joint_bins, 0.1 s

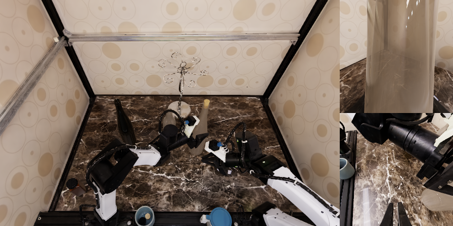R joints 26 57 38 -23 -40 -28, 202 -86 196, 23 84 -49, 96 -28 -3, 8. L joints -46 107 52 50 17 -1, 348 -89 197, 49 -87 -9, -87 -50 4, 66. Camera -127 54 899, 63 0 -77, 1 -100 0

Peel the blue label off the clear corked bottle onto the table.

123 135 125 145 119 130 19 132 126 125 130 140 128 69
